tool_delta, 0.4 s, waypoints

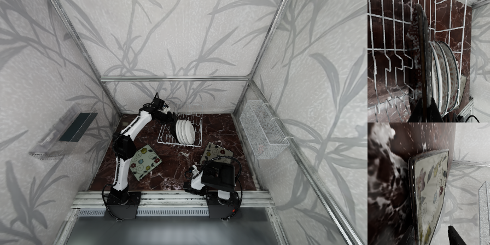R 167 862 301, 45 36 82, 15 -93 32, 39. L -84 704 599, 63 74 23, 77 -63 -7, 8. Camera 905, -1 77 64, 100 1 0

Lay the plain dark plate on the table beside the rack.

R492523468505492499501 L510507468485501497492
